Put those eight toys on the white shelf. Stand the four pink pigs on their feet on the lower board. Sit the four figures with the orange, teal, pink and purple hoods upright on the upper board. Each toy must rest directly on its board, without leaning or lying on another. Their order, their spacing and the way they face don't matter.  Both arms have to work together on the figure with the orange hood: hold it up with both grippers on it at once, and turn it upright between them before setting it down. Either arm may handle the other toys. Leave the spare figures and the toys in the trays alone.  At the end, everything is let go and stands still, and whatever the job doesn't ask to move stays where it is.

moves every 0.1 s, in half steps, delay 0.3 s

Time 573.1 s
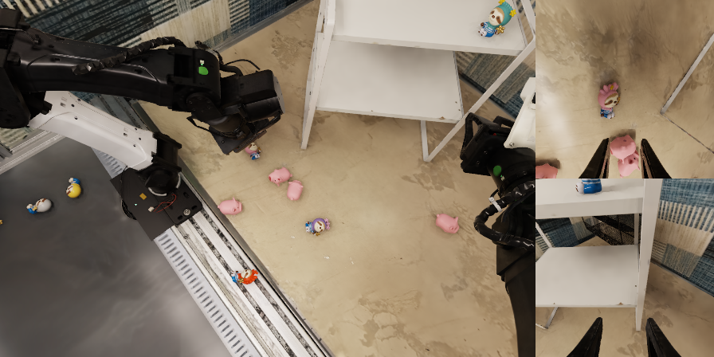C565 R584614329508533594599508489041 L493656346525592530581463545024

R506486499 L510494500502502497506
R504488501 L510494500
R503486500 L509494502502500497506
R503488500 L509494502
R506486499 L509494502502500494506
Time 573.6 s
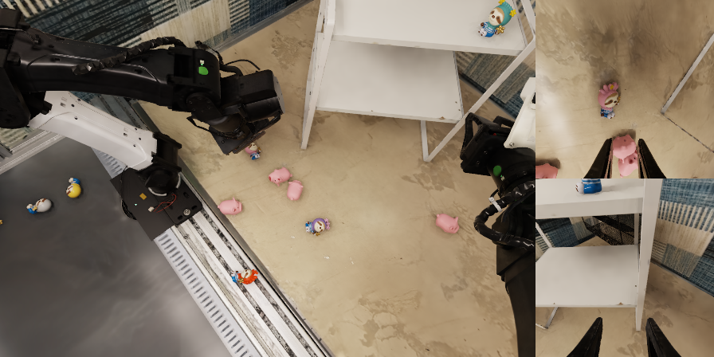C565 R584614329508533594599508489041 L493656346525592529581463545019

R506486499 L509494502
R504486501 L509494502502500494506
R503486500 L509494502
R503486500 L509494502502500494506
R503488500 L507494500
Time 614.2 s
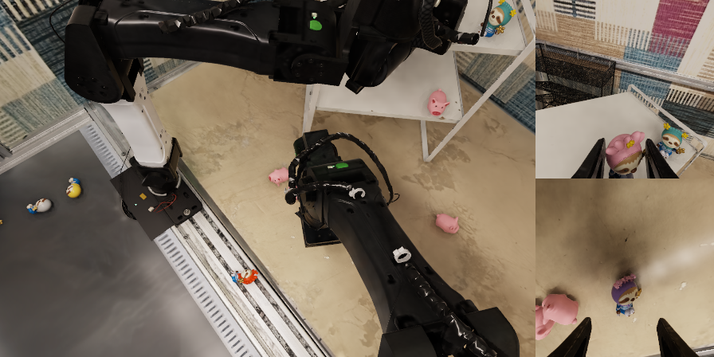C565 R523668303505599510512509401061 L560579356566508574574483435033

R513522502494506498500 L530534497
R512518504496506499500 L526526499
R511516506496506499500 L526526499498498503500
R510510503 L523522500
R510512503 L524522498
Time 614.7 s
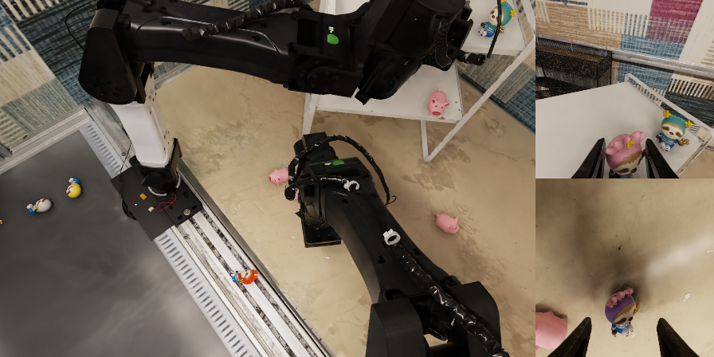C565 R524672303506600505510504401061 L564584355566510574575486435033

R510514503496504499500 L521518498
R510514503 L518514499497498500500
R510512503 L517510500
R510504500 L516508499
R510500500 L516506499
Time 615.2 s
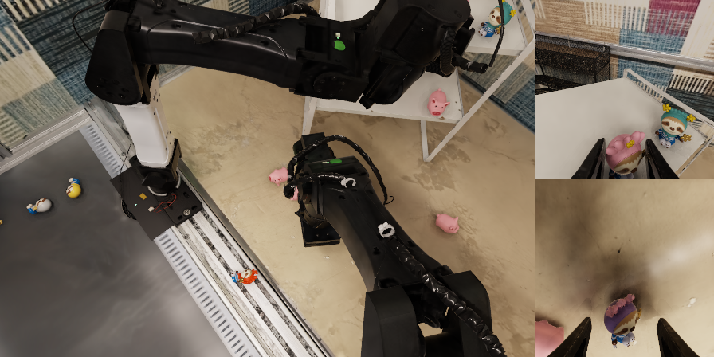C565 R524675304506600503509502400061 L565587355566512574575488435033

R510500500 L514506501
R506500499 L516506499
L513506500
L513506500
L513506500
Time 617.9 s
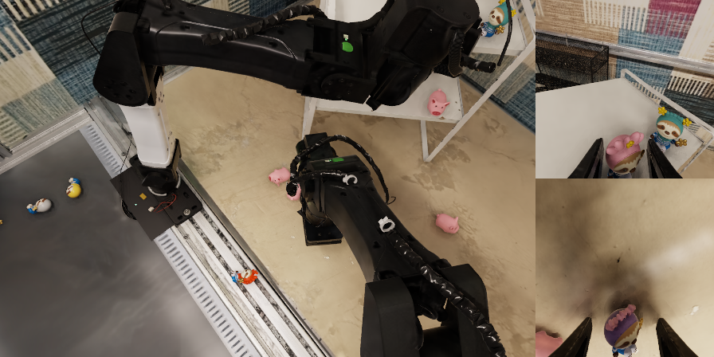C565 R526675304506600502508502400057 L567586355566511574575485435045

R500500500500500500492 L499512502
R500500500500500500492 L500512503
R500500500500500500492 L500512503
R500500500500500500492 L499512502
R500500500500500500492 L499512502
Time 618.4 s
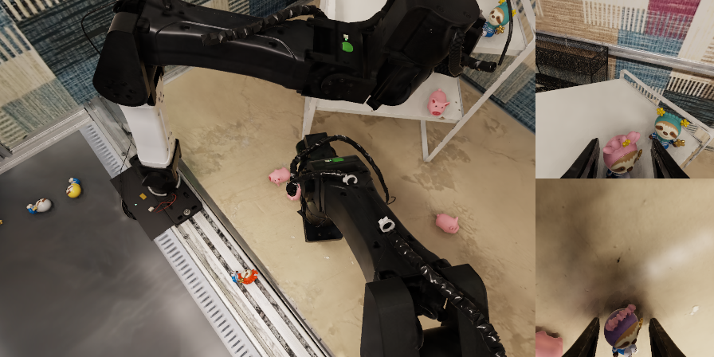C565 R526675304506600502508502400042 L567586355566511574575485435045

R500500500500500500492 L499512502
R500500500500500500492 L499512502
R500500500500500500492 L499512502
R500500500500500500492 L499512502
R500500500500500500495 L499512502
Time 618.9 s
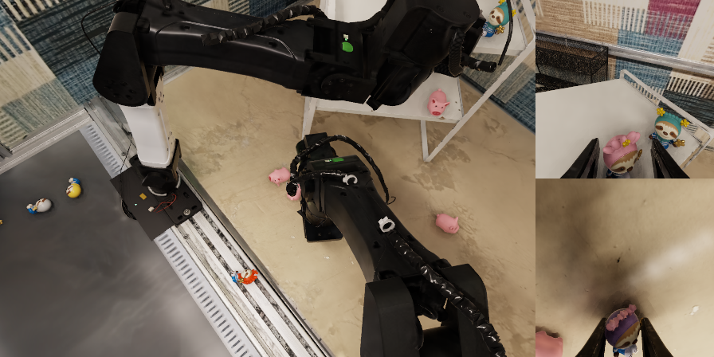C565 R526675304506600502508502400031 L567586355566511574575485435045

R500500500500500500495 L499510502
R500500500500500500506 L492506494501502506500
L486502485500504503500
L471494468500510503500
L455486454500514503500
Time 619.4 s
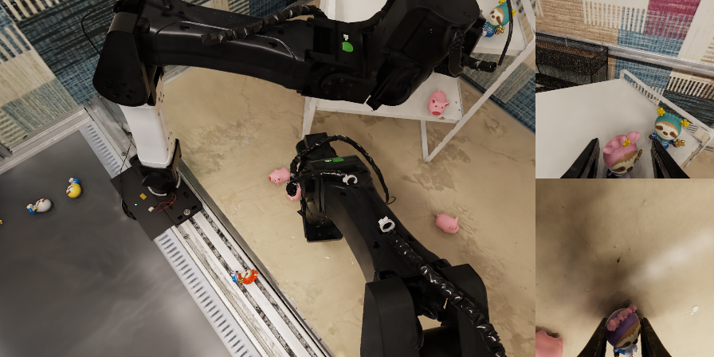C565 R526675304506600502508502400030 L567586355566511574575485435045

L437480443499518504500
L428470436499522504500
L437460448498518499500
L429458452496520502500
L422466454494520508500
L428478456494520511500
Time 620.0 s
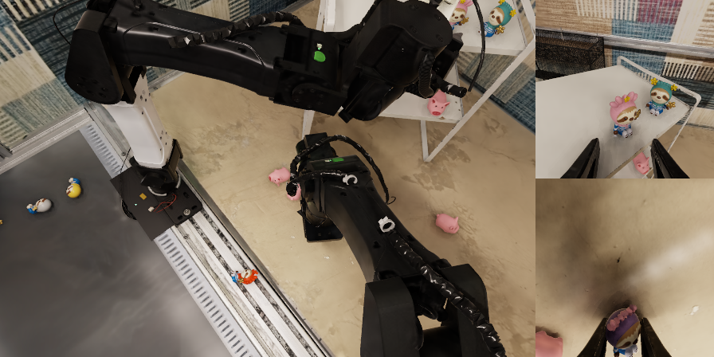C565 R526675304506600502508502400030 L558588346571516568570492429044

L421488459492522517500
L417502461492524521500
L420508463492524524500
L416514465490524527500
L413520470487524530500
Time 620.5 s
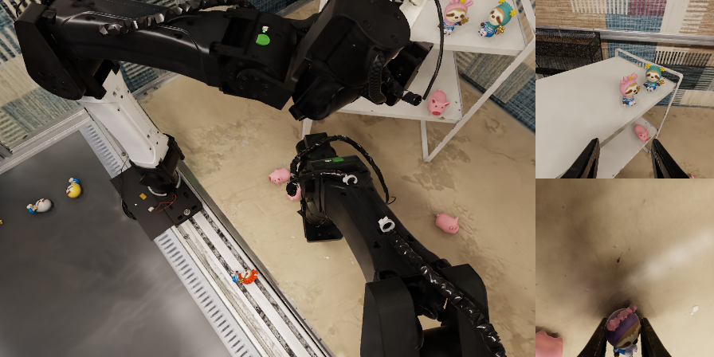C565 R526675304506600502508502400030 L546587340575525561564497423044

L420516473487522528500
R500490500503498500500 L415512477484522525500
R500480500507498500500 L411510479482522524500
R500476500507498500500 L419508482480522520500
R500458500513496500500 L418512483479520522500
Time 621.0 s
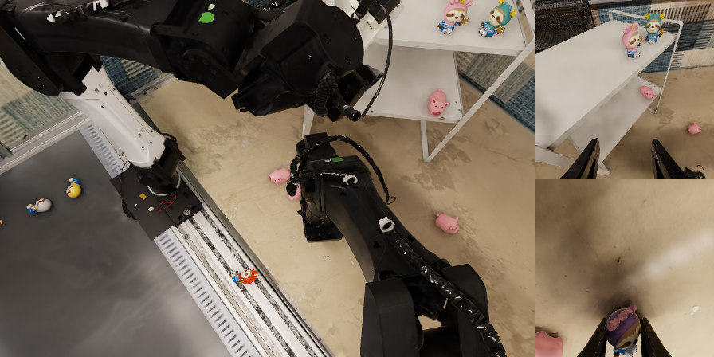C565 R526675304506600502508502400030 L531594336573544552554507416044

R502440504517494498500 L418520486478520523500
R504432505520494497500 L424520488479518522500
R507422508523490490500 L422526491478518523500
R511420506524486485500 L420534497476516525500
R513426502522482481500 L423538500476516525500
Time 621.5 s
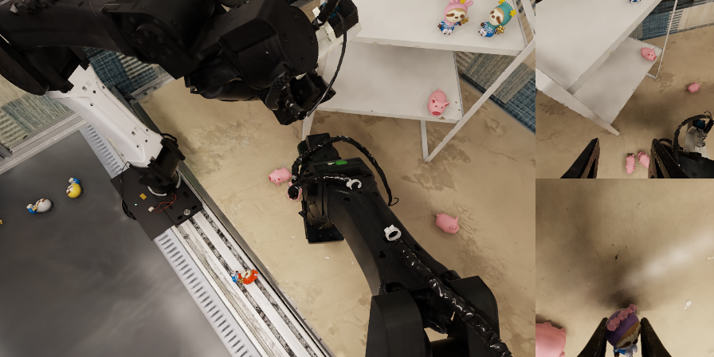C565 R526670304505600508508507401030 L517601334568562540544509411044

R515414504525476474500 L423546500477516528500
R518406506527470468500 L424550498477518528500
R516424505522474471500 L446536492482518521500
R520420507524474468500 L456526489484518515500
R522414511525472464500 L467518488484518511500
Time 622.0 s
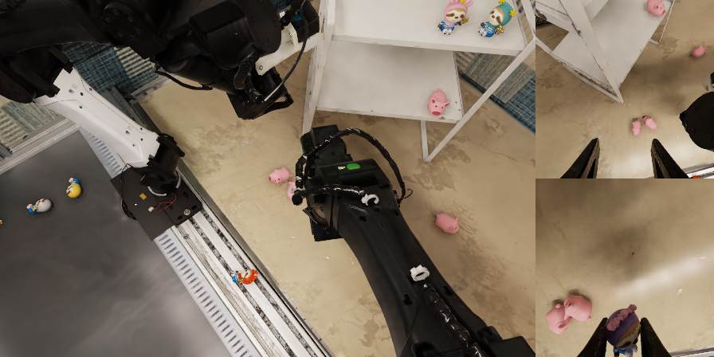C565 R528657305512597521516519403030 L502609337556578529541505409044

R517428510521476468500 L476512489488516506500
R519416514524474468500 L482502487493514500500
R523406520529472464500 L493492482495514496500
R517418520526476469500 L498488486496510495500
R517404528531474468500 L500488487498508493500
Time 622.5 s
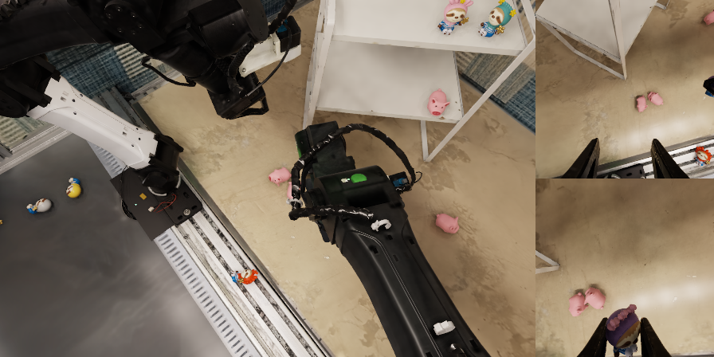C565 R531646305522591534532526409030 L496615338548585521537502407044

R519398532534472465500 L501486488498508493500
R514410531530476470500 L502486491498508493500
R515398536534474468500 L502486491498508493500
R516390539535472466500 L501486488497508490500
R512402537533476470500 L503486490497508490500
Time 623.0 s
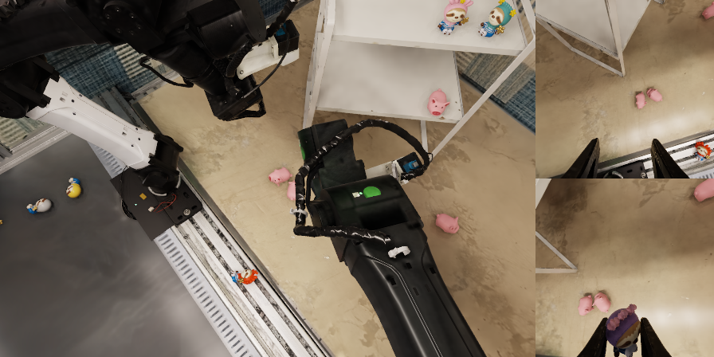C565 R534634307530583547549528418030 L495616338547586520536502407044

R514390541538476469500 L503486490497506490500
R518380543540474467500 L503484490497506490500
R516394539536478472500 L503484490497506490500
R519386542537478470500 L502484491499506492500
R524380545540476467500 L502484491499506492500
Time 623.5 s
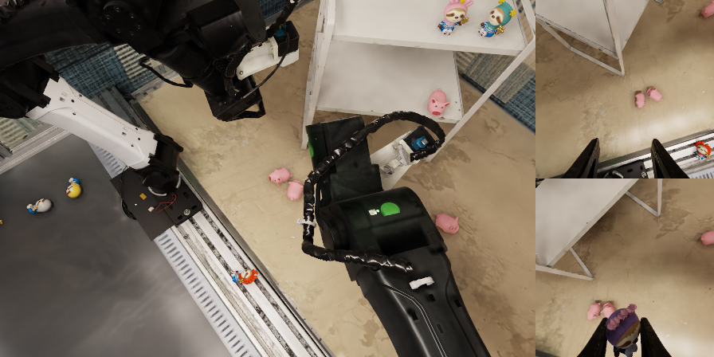C565 R536623311533572561566528430030 L495616338547586520535502406044

R522388541539480472500 L503484492497506490500
R519378544542478471500 L502484494497506490500
R517370545543476470500 L502484491497506490500
R513382542539478474500 L502484491497506490500
R512374544542474474500 L502484491499506492500
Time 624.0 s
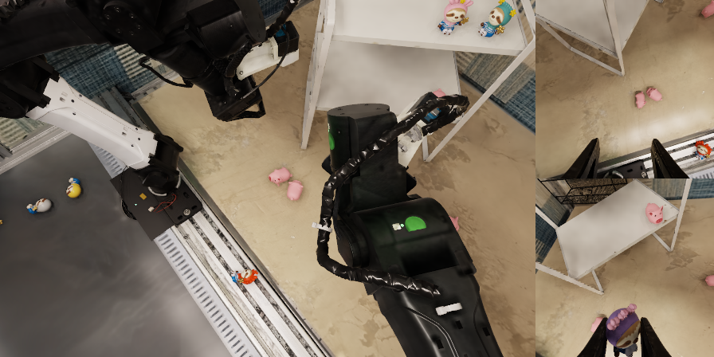C565 R539611316534560573579525444030 L495616338547586520535502406044

R510360547546470472500 L502484491499506492500
R506364542544474475500 L502484491497506490500
R505350544548472473500 L503484492497506490500
R503340547550470473500 L503484492497506490500
R501356538547476477500 L502484491499506492500
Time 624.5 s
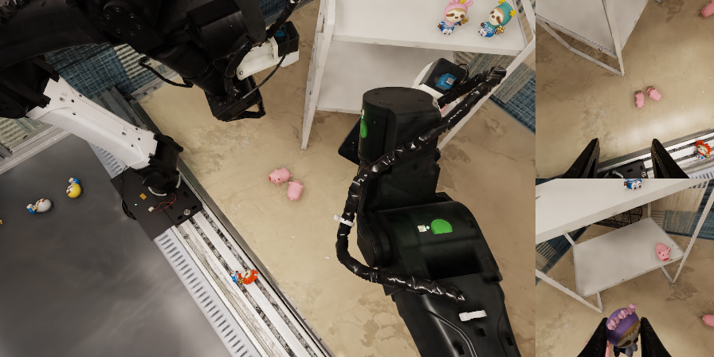C565 R544603322532547582588516456030 L495616338547586520535502406044

R498372533542480481500 L502484491499506492500
R496378542540476480500 L502484491499506492500
R504368555544474475500 L502484494497504490500
R506378552541478478500 L502484494497504490500
R502392564540478480500 L502484494499504492500
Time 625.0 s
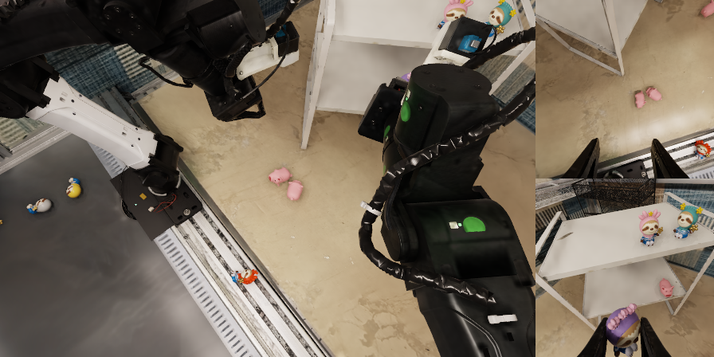C565 R546590327525534591595511470030 L495616338547586520535502406044

R495404566536480482500 L503486492498506493500
R496410562535482484500 L503486492498506493500
R498420556532488487500 L503486492498504493500
R497424545532490491500 L503486492498506493500
R496422542530492493500 L503486492499504492500
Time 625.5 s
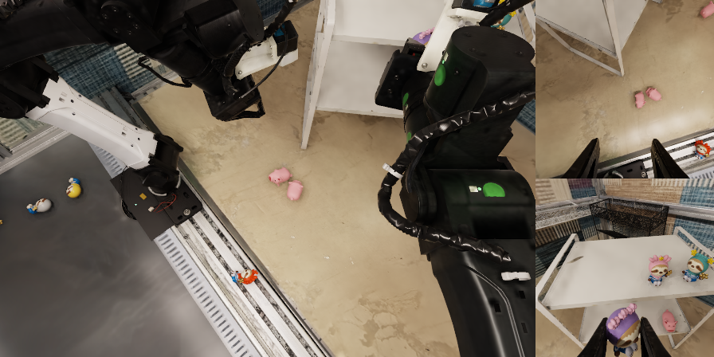C565 R549584339519525595598504479030 L495615338548586519535502406044

R497424538529494494500 L505486494498504493500
R499424532529494494500 L503486492498504493500
R498426526529496494500 L504486495498504493500
R498428523529496494500 L503486492499504492500
R498428523528496496500 L503486492499504492500
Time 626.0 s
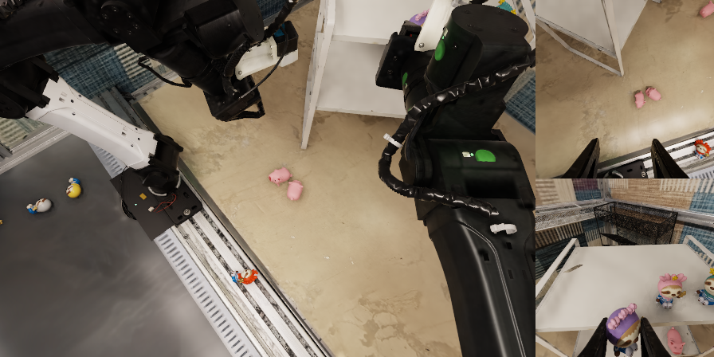C565 R550584346516523596598503482030 L495615338548586519535502406044

R499428524528496496500 L505486494498504493500
R499426522528496496500 L504486495498504493500
R498426516528498496500 L504486495499504492500
R496426512526498495500 L503486492499504492500
R496424509526498495500 L503486492498504493500
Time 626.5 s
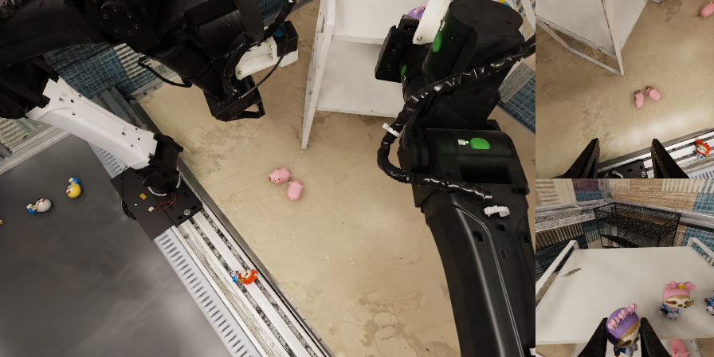C565 R550585349516523596598503483030 L495615338548586519535502406044

R496424509526498495500 L504486495499504492500
R496428509526496495500 L504486495499504492500
R494430508526496495500 L505486494499504492500
R496430509526498495500 L505486494498504493500
R497432508525498496500 L504486495498504493500
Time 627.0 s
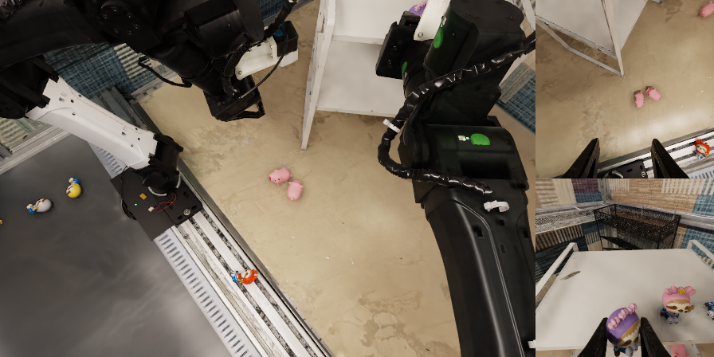C565 R550584349516522596598503483030 L495615338548586519535502406044

R497432508525498496500 L504486495499504492500
R497432508525498496500 L503486492499504492500
R497432508525498496500 L503486492499504492500
R497432508525498496500 L504486495499504492500
R497432508525498496500 L504486495499504492500
R495436506524498495500 L504486495498504493500
R496448505520498497500 L505486494498504493500
R495466504512498497500 L505486494499504492500
R496480502508498499500 L505486494499504492500
R496482502508498499500 L505486494498504493500
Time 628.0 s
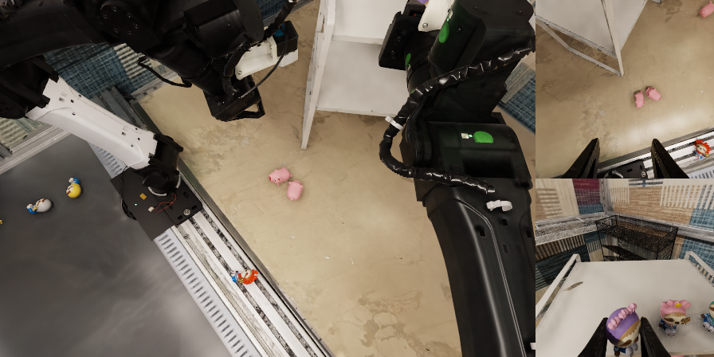C565 R550579350516515598599503483030 L495615337548586519534502406044

R496484502508498499500 L504486495499504492500
R496484502507498498500 L505486494499504492500
R496486502506498499500 L503486492498504493500
R496488502506498499500 L505486494499504492500
R496488502506498499500 L504486495499504492500
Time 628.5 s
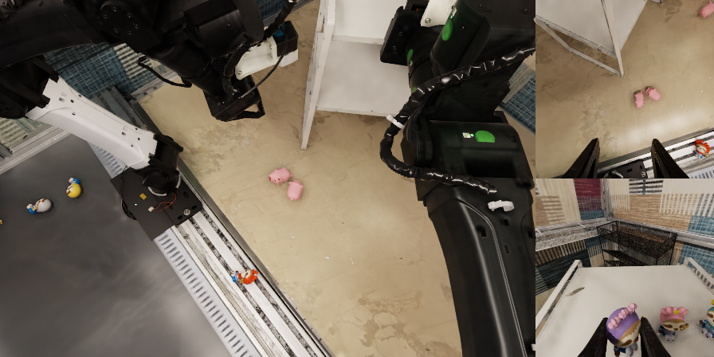C565 R550577350516513598599503484030 L495615337548586519534502406044

R498488503506498499500 L504486495499504492500
R498488503506498499500 L504486495498504493500
R498510513501500498500 L505486494499504492500
R499528522497500498500 L505486494499504492500
R499532524496500499500 L505486494498504493500
R501532526 L504486495498504493500
R498522523498500499500 L505486494499504492500
R497512520 L505486494499504492500
R498504516 L505486494499504492500
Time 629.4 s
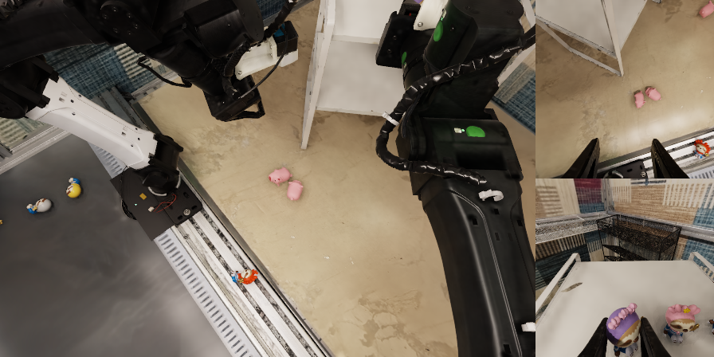C565 R550584354515518597599502484030 L495615337548586519534502406044

R499498512 L504486495499504492500
R499494512507498498500 L504486495499504492500
R498500513 L504486495499504492500
R498504516 L505486494499504492500
R496506515501500498500 L505486494498504493500
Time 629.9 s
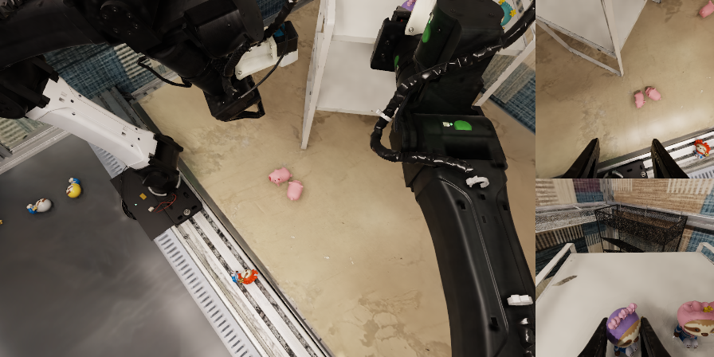C565 R550588356515520597599501484030 L495615337548586519534502406044

R496510515 L504488495498504493500
R497510510 L505488496499504494500
R498510506 L505488494499504494500
R499510504 L505488494499504494500
R498510506 L505488496499502494500
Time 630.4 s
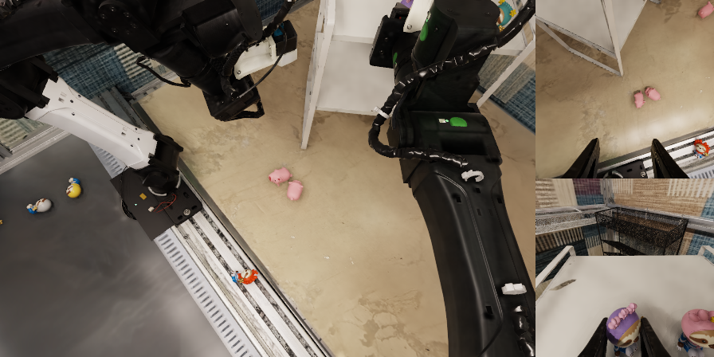C565 R550588358515518597599501484030 L495615337548586519534501406044

R499510504 L505488496499502494500
R498510506 L505488496499502494500
R499510504 L505488496499502494500
R496510505 L505488496499502494500
R498510503 L505488496499502494500
R499510504 L505488496499502494500
R499510504 L505488496499502494500
R499510504 L504490498499502494500
R496510505 L504492498
R499510504 L503496500
R498510503 L503496500
R499510504 L504496498
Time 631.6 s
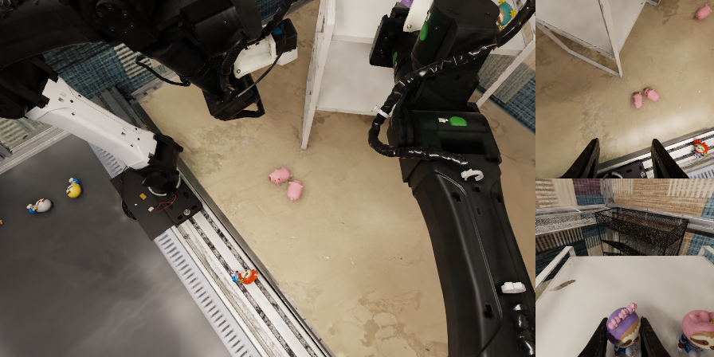C565 R550588358515518597599501484030 L495614337550585518534501406044

R496510505 L503496500
R499510504 L503496500
R499510504 L503496500
R499510504 L503496500
R496510505 L503496500
R496510505 L503496500
R499510504
R499510504
R499510504
R499510504
R499510504
R499510504498498499514
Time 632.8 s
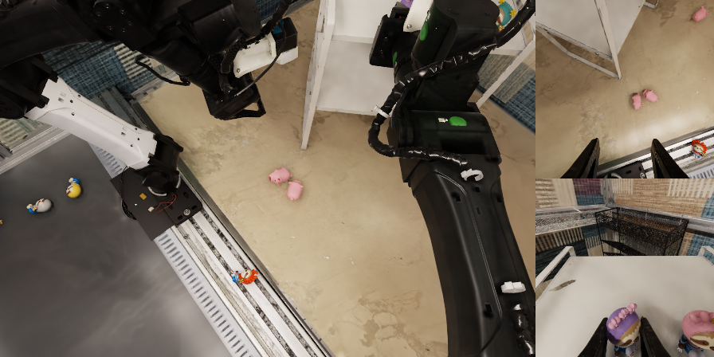C565 R550588358515518597599501484030 L495614337551584518533500405044

R500510503498498499514
R500508503498500499510
R497502500
hold
hold
R498496489
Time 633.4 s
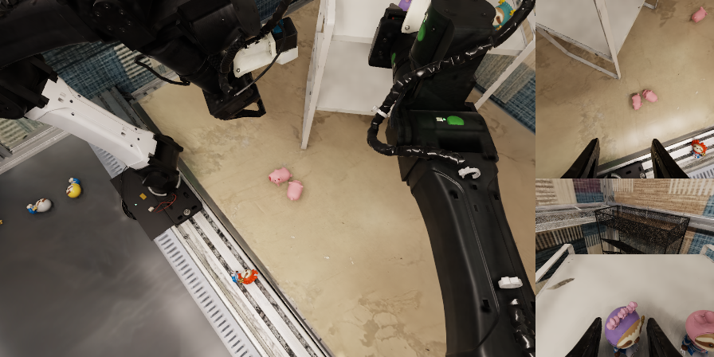C565 R550589359515519597599501484043 L495614337551584518533500405044

R497490478
R492484457
R491476436502498501500
R483476415
R477480408503496500500
R466502415502494501500
R458522426502494501500
R464522448
